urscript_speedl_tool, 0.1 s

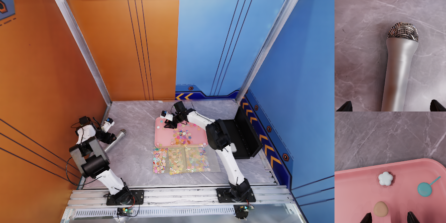R -24 843 601, -73 68 9, 15 2 99, 38. L -396 800 478, 21 88 43, 90 -1 -43, 81. Camera 887, -1 75 66, 100 2 0

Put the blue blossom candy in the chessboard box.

speedl(in_tool([0.007, 0.003, 0.022, -0.03, 0.04, -0.05]), a=5) # right
rq_move(151) # right
speedl(in_tool([0.000, 0.000, 0.000, 0.00, 0.00, 0.00]), a=5) # left
rq_move(27) # left
